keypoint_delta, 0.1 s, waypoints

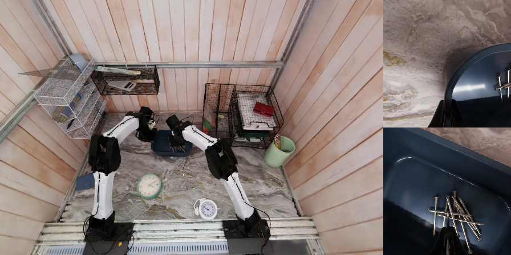R -94 827 556, -22 93 30, 92 9 38, 2. L -235 827 577, 18 98 12, 98 -18 -5, 5. Camera 882, 0 77 63, 100 1 0

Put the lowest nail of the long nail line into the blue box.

R497524506503500501495500498 L502503499491502497501499496
